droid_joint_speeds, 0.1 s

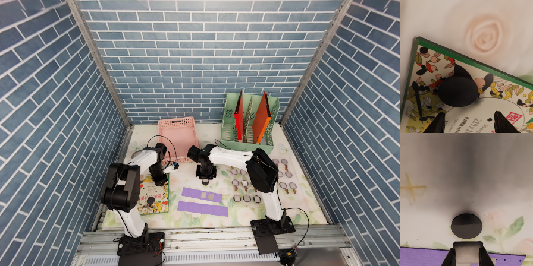R joints 48 118 90 -61 0 57, 261 -19 52, -1 -1 -100, -17 -99 1, 24. L joints -15 102 64 -56 -1 49, 279 235 40, -7 5 -100, -90 -43 4, 49. Camera -139 68 891, 66 -8 -75, -11 -99 1

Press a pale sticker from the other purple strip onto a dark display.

[0.00, 0.00, 0.00, 0.00, 0.00, 0.00, 0.80, -0.03, -0.01, -0.01, -0.01, -0.02, -0.03, 0.45]
